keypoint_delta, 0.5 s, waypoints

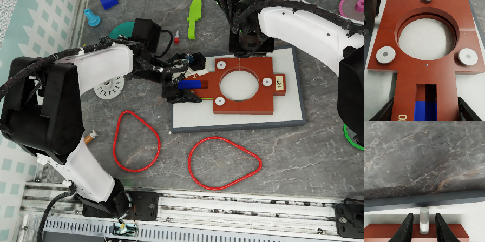R 53 654 412, 1 96 27, 100 1 -9, 30. L -91 666 326, 71 71 -5, -7 0 -100, 72. Camera 712, -19 93 32, 98 20 0

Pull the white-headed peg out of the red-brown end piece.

R499503500497500500506500499 L500500500503500541497500459
